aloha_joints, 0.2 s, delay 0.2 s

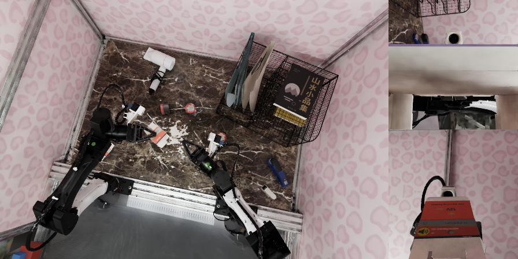R joints 44 70 20 59 -12 93, 241 -20 251, 54 83 13, 6 12 -99, 0. L joints -8 64 46 -9 72 -58, 244 105 276, 13 -98 -15, -6 -16 99, 81. Camera 159 -73 1068, 17 4 -98, 20 -98 0
[-0.145, 1.113, 0.804, -0.163, 1.250, -1.020, 0.84, 0.773, 1.228, 0.358, 1.031, -0.214, 1.620, 0.00]

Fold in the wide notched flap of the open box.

[-0.145, 1.117, 0.805, -0.166, 1.256, -1.016, 0.73, 0.776, 1.219, 0.349, 1.044, -0.219, 1.616, 0.00]
